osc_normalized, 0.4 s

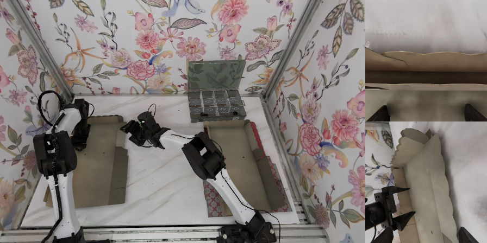R 477 163 63, 39 78 -48, -22 -43 -88, 69. L 477 392 19, -1 32 -95, 100 0 -1, 79. Camera -108 -28 900, 60 -8 -79, -11 -99 2

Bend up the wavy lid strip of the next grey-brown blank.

[-0.008, 0.019, -0.077, -0.017, 0.025, -0.017, -0.49, 0.002, -0.001, 0.001, 0.000, 0.000, 0.000, -0.70]
